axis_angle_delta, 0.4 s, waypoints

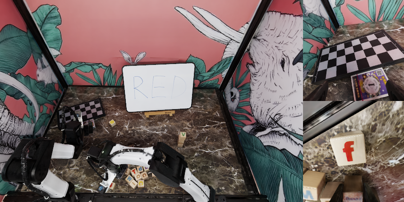R 128 105 31, 1 -1 -100, 44 90 -1, 28. L 380 351 85, 87 31 -40, 23 -95 -23, 93. Camera -120 -50 893, 64 -1 -77, 1 -100 2

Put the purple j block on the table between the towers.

right position: 0.5 -0.4 6.8; rotation: 0.61 -0.12 -0.78 2.5; gripper: 0.0
left gripper: 9.3
